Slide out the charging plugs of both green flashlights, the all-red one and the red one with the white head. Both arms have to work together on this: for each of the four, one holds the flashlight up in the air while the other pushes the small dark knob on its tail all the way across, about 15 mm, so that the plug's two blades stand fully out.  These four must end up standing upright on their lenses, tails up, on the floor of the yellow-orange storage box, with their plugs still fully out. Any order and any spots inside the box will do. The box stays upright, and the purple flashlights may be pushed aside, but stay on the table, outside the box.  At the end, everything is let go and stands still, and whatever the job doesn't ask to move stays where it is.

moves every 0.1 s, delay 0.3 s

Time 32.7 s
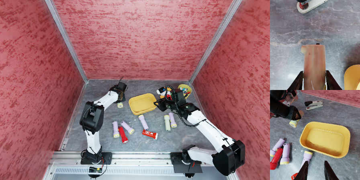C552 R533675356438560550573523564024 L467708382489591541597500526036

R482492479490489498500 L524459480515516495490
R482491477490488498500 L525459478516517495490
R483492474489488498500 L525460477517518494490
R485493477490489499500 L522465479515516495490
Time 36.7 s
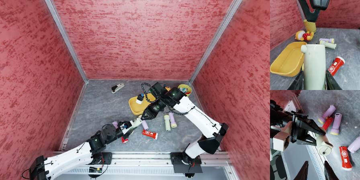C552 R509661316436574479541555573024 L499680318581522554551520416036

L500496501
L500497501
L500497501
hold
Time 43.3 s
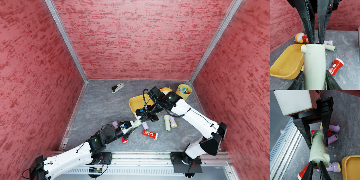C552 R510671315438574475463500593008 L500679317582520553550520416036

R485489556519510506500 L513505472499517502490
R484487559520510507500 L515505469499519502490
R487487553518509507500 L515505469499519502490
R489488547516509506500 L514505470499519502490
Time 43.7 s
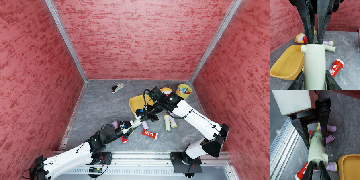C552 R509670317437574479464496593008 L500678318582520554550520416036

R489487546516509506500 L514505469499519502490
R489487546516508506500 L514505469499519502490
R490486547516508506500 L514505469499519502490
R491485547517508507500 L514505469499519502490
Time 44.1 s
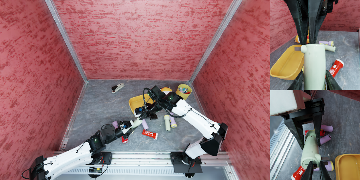C552 R508670319436574481465494593008 L500678317582520554550520416036

R494485542514507506500 L513505474499516502490
R497486536512506505500 L511505478499514502490
R500487528509505503500 L508505483499510502490
R504491521505504501500 L505506489498507502490
R507496509500502498514 L502508494498503503490
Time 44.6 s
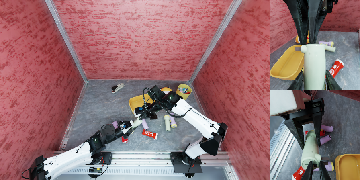C552 R508669319436574480465495593008 L500678318582519554550520416036

R509500499495500496514 L499509499497500503490
R510503495494500495508 L497510501497498504490
R508502496480518493533 L497511502497498504490
R506501501467537490533 L498512500497499504490
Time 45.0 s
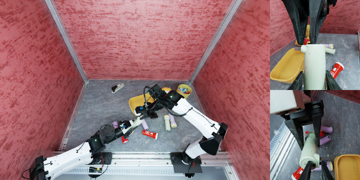C552 R508667319436574480464494593018 L500676317583516553550520416036

R504500505456552487517 L498512499497499505490
R504500506451560485500 L498515499496499506490
R503500507448564484500 L498515499496499506490
R502499507447567483500 L498516500496499506490
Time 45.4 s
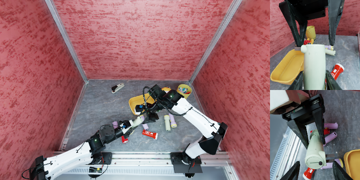C552 R510667317437574476479514597054 L501675318583514554551520416036

R502500505462556491500 L498516499496499506490
R503501502478546498500 L498516499496500506490
R503500500492537504500 L499514498496500505490
R501490503503533508500 L500510498497500504490
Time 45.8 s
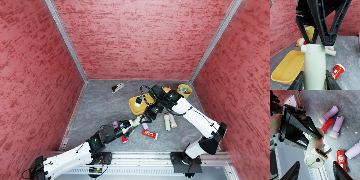C552 R508666316436573477536555575054 L500675318583514554551520417036

R498486511509532510500 L500506499
R496488515510532510500
R496490520509526508500
R493490526509525508500 L500497500
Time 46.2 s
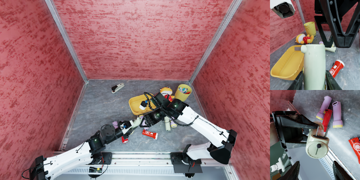C552 R509669310432572487558564550054 L500678317582520554551520416036

R491490529509524508500 L500497500
R492492527509523508500 L500497500
R492490526510525509500 L501498500
R493488527511527510500 L501498500
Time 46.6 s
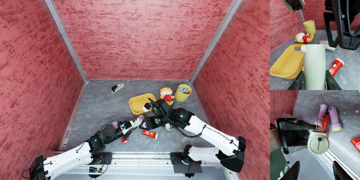C552 R508670310428569502564565541054 L500679317582521554551520416036

R494485527511524510500 L501498500
R496482527509520509500 L500497500
R498480527508516508500 L500498500
R500482523507512507500
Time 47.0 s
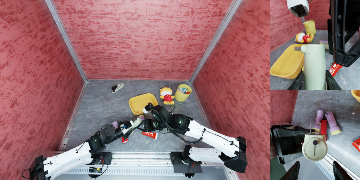C552 R505674310428568515568565534054 L500678317581521554551520416036

R500483520507510506500
R500484518507508506500
R501486516506507505500
R501490511504504503500
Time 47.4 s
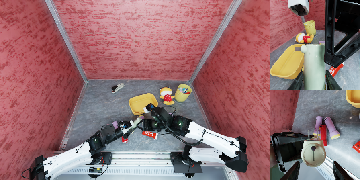C552 R504673314428565523569566529054 L500678317582520554551520416036

R501496506502502501500
R501499504
hold
hold
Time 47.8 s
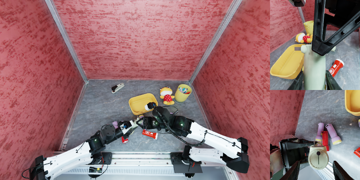C552 R504669317426561530568567529054 L500678317582520554551520416036

hold
hold
hold
R496504501499499501500
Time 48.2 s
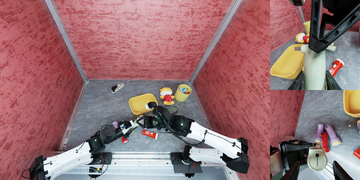C552 R504669318427560531568567529054 L500678317582520554551520416036

R493507503499498501500
R490510504499497502500
R488515505499496501500
R491513502499496500491
R493509500499496500491
R495505498500497501495
R497505497
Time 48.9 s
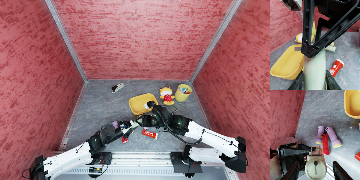C552 R502670320426560531567568529052 L500678317582520554551520416036

R498506497
R498505497
R498504497499498499460
R498503498500498500460
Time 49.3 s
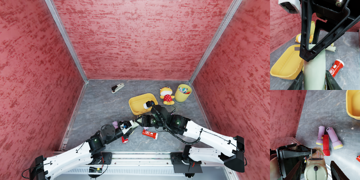C552 R501671321425559531566569529046 L500678317582520554551520416036

R499503498500499499466
R500503499500499499466
R500503499499500499466
R500503500
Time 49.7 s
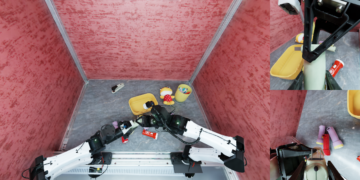C552 R501671320424558530565569530035 L500678317582520554551520416036

R500503499
R500503500 L500500500500500500517
R500503500 L499500499500501500517
R500503500 L495499496500500500516
R501498499 L490500493
R500491506503500500490 L478500489
R499490512504500499490 L468504487497500504500
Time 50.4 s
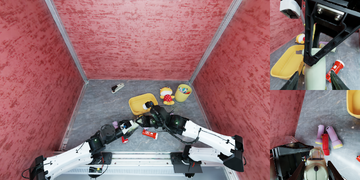C552 R501673320426560529567568530035 L500677317582519554551520416051

R498489526507500495490 L466503492493499508500
R497486540510500492490 L470502499488499512500
R497485536509500493490 L482507500487501514500
R500487536510499492490 L491505503483501514500
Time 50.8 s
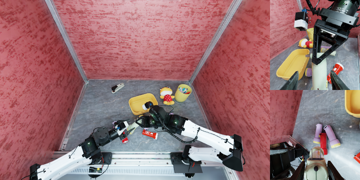C552 R501675321427563528569566530035 L493670315582510556554520418052

R502490537510498490490 L497503506479501515500
R503491537509499490490 L499500508479500513500
R505494541509499489490 L498495513478498511500
R508496542509499487490 L497496513476497510500
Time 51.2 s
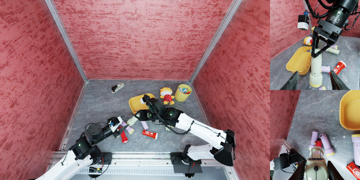C552 R500674332432566532574558535035 L486663317579519559557517419052

R508495539509499488490 L497497512477497509500
R510497541509499488490 L497498514476496508500
R513499541508498487490 L496500514475496508500
R512498538507498488490 L496500513477496507500
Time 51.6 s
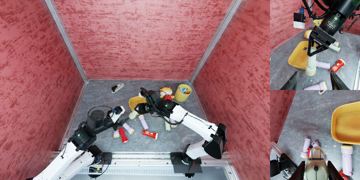C552 R500675345439571536579547539035 L486655324574534558559509420052

R514500539507498487490 L501501512476497506500
R516502539506498486490 L504504509473499506500
R515501535505498488490 L503503505476499505500
R519504537505498487490 L508503504475501504500
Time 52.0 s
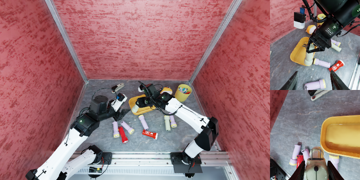C552 R503677357447576539583536544035 L487649333568548555564499423052

R521506536504497486490 L512507500473503505500
R519504533504497488490 L512508499474503505500
R521507533503497488490 L513512499474503505500
R521508529502497488490 L511514495474502505500
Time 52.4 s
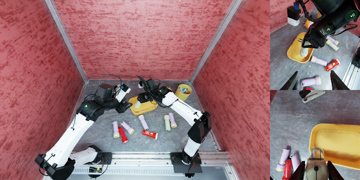C552 R507680368455580540585524547035 L490645339566560546564487425052

R520506527502498489490 L511512495475502504500
R516504520502498491490 L507513492478502504500
R514505514502499492490 L506515490479502504500
R511505512502499494490 L506515490480502504500
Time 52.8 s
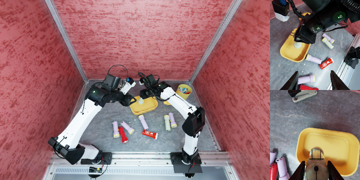C552 R512684378462583540585515550035 L496644344565568534564476427052

R510506512502500495490 L506514491481502504500
R510506512501500496490 L505514492482502504500
R509505512501501496490 L504514490483502504500
R507503511502501497490 L503512489484501503500
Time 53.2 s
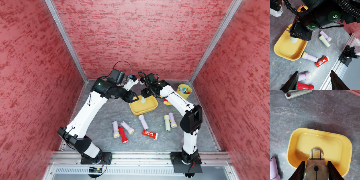C552 R516687381466586539584509553035 L499645347564573524564468430052

R505502509502501498490 L502512488484501503500
R504502508502501499490 L503513489484501503500
R504504508 L504513489485502503500
R504504507 L502513489487501503500
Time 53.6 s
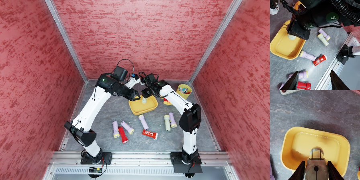C552 R518690383468587538584507554035 L501646348563576518564463432052

R504504506 L500511487488501503500
R504503505 L499509486490501503500
R504502505 L499508487491502502500
R504502505 L499509487491502502500
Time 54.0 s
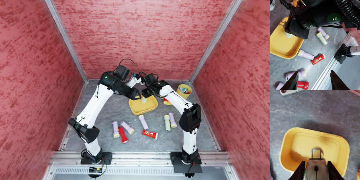C552 R518690384468586539584506554035 L503647349562577514564459435052

R504502504 L499509487491502502500
R503502504 L499508489492501502500
R502503503 L499506492494501502500
R501502502 L500503495497501501500
